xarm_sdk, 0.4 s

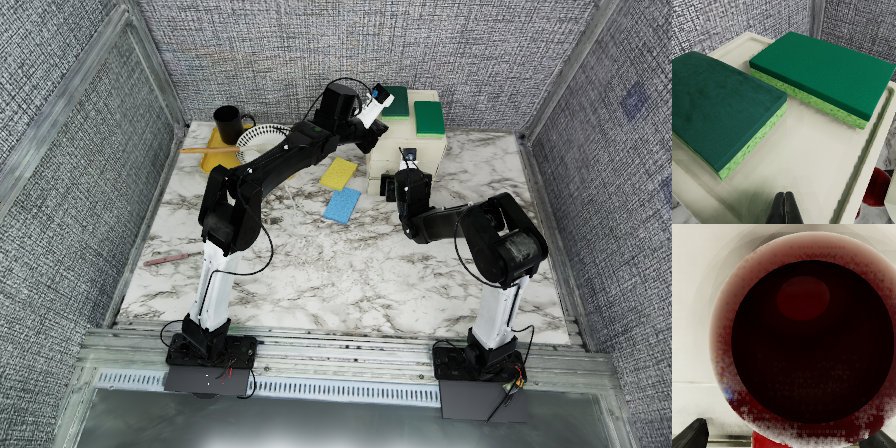R 472 -142 111, 94 1 -35, 2 -100 4, 83. L 511 -75 238, 54 -73 -41, -81 -59 -3, 0. Camera -200 6 900, 54 3 -84, 5 -100 0
right.set_servo_cartesian([471.9, -142.2, 111.2, 174.0, -69.7, 6.9])
right.set_gripper_position(761)
left.set_servo_cartesian([510.8, -75.3, 238.0, -176.3, -65.5, -57.3])
left.set_gripper_position(0)

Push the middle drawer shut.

right.set_servo_cartesian([474.7, -141.1, 119.9, 178.7, -71.3, 2.4])
right.set_gripper_position(774)
left.set_servo_cartesian([507.4, -74.0, 224.5, -179.5, -63.1, -54.7])
